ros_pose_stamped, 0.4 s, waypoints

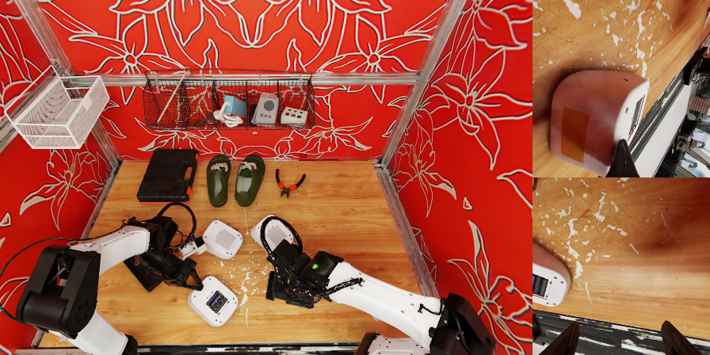R 156 -92 98, 12 27 -95, -10 -95 -29, 71. L 192 146 67, -27 -66 -70, -25 -65 71, 0. Camera -110 -45 873, 67 0 -75, 0 -100 0
right_pose: {position: {x: 0.1558, y: -0.0919, z: 0.0976}, orientation: {x: -0.987, y: 0.059, z: -0.053, w: 0.142}}
right_gripper: {position: 0.0713}
left_pose: {position: {x: 0.1916, y: 0.1460, z: 0.0671}, orientation: {x: 0.906, y: -0.172, z: -0.077, w: 0.379}}
left_gripper: {position: 0.0000}

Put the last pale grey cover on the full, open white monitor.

right_pose: {position: {x: 0.1520, y: -0.2689, z: 0.0867}, orientation: {x: -0.975, y: -0.157, z: -0.130, w: 0.088}}
right_gripper: {position: 0.0716}
left_pose: {position: {x: 0.1897, y: 0.1517, z: 0.0575}, orientation: {x: 0.913, y: -0.175, z: -0.083, w: 0.359}}
